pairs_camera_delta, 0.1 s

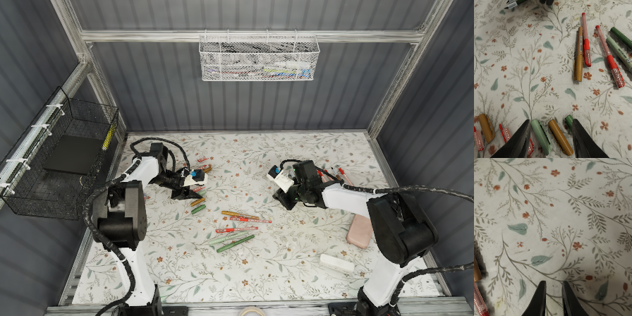R 149 136 969, -49 17 86, 64 -59 49, 19. L -132 114 931, 73 36 57, -5 87 -49, 46. Camera 877, -1 -64 -77

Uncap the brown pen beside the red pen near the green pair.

R: position x=-32 y=+9 z=-23 rotation rx=+0.9 ry=-7.2 rz=-8.6 grip=-1 | L: position x=+4 y=+2 z=-3 rotation rx=-1.1 ry=+1.7 rz=+0.0 grip=-1
